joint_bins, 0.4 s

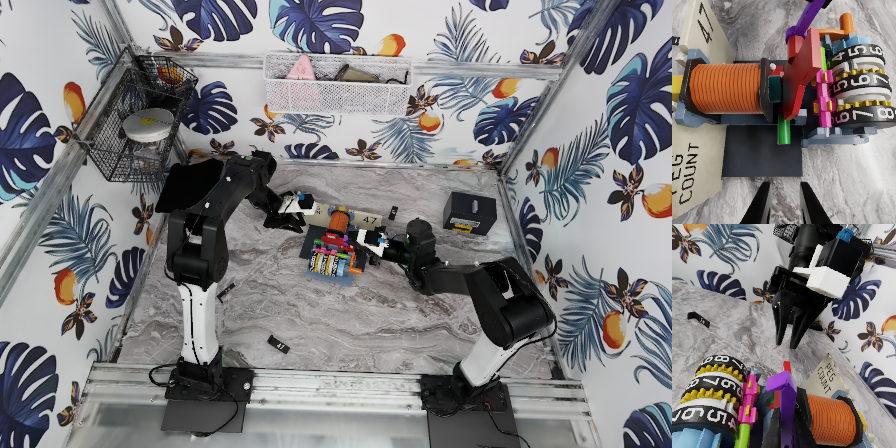R joints 24 99 39 49 -47 -31, 332 -21 166, 31 94 -13, 90 -24 37, 8. L joints -11 123 107 -74 41 90, 387 116 139, -12 -64 -76, -98 20 -1, 19. Camera -144 17 936, 56 0 -83, 3 -100 2

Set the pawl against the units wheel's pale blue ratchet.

130 128 123 137 133 111 0 128 128 128 128 128 128 50
